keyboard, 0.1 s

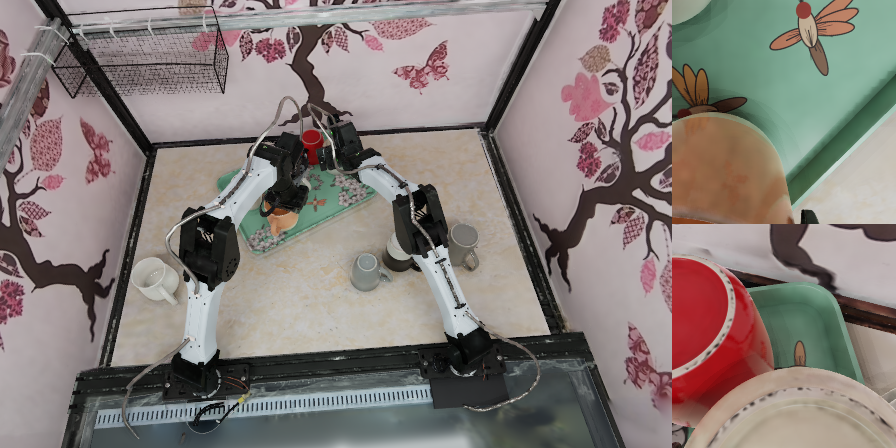R -19 887 762, -27 64 72, 94 0 34, 92. L -131 868 541, 12 99 8, 94 -9 -32, 9. Camera 956, -2 87 49, 100 2 0

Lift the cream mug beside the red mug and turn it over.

R> a1 x4 L> x8
